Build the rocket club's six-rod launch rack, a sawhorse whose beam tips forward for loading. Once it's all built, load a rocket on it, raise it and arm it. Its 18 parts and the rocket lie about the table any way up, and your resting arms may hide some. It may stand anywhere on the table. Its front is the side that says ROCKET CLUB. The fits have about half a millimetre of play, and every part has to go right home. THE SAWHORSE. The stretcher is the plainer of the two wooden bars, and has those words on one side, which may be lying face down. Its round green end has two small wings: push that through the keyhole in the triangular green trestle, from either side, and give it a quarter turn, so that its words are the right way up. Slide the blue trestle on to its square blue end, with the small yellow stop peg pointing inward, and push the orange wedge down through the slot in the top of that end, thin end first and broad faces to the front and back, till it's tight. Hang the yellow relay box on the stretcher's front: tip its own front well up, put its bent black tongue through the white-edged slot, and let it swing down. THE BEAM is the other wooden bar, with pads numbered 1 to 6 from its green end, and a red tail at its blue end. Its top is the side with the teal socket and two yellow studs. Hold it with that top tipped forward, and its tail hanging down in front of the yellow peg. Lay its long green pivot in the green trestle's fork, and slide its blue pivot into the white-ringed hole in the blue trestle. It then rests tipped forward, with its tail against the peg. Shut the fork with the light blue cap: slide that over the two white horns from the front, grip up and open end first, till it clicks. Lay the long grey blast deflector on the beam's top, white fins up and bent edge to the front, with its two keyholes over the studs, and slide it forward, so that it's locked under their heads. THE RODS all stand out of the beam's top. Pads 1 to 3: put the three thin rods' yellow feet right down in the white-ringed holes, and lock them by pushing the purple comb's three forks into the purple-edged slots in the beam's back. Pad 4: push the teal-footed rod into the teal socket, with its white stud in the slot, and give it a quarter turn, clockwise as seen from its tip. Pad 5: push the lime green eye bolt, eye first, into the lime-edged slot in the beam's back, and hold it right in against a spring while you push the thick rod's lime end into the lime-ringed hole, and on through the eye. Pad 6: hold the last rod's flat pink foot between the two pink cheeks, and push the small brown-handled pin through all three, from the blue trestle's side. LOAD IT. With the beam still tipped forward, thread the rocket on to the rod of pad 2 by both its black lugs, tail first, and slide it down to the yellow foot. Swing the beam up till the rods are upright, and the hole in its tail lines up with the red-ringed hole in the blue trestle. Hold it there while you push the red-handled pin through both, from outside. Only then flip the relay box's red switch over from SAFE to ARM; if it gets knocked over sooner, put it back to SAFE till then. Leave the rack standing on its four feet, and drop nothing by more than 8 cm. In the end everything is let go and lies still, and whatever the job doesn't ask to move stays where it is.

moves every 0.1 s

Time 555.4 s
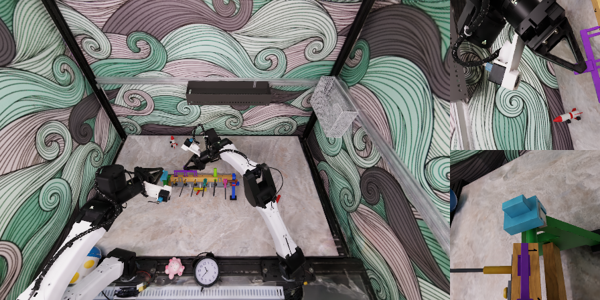C549 R455683385413543476500548588009 L443650357551536578477593472017

hold
hold
hold
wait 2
R501501500
R501502499
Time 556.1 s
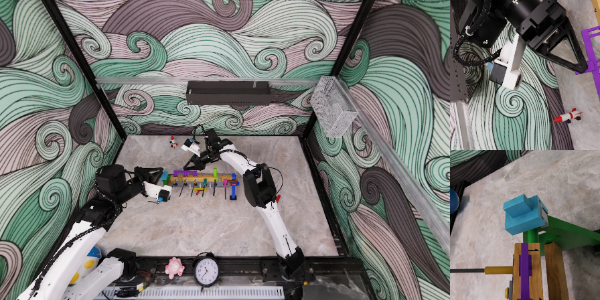C549 R455683385413542476499549587009 L443650357551536578477593472017

R501503499
R500502500501500499491
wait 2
R500499500
R500500500
R500501499
R500502499
